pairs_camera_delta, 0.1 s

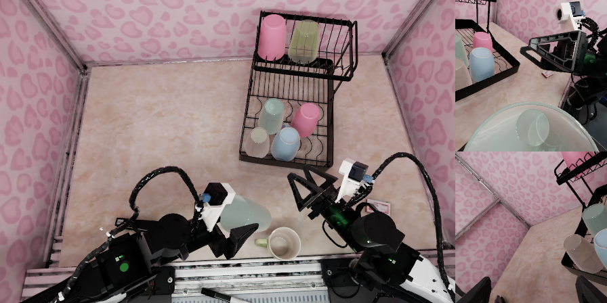R 168 52 642, -62 -72 31, 59 -17 79, 80. L 31 133 601, 85 -26 46, 52 58 -63, 77. Camera 860, -1 -38 -93

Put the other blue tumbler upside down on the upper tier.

R: position x=+8 y=-12 z=-48 rotation rx=+0.3 ry=-9.7 rz=+8.7 grip=+1 | L: position x=+7 y=-46 z=-40 rotation rx=+3.4 ry=+16.3 rz=-8.9 grip=-41
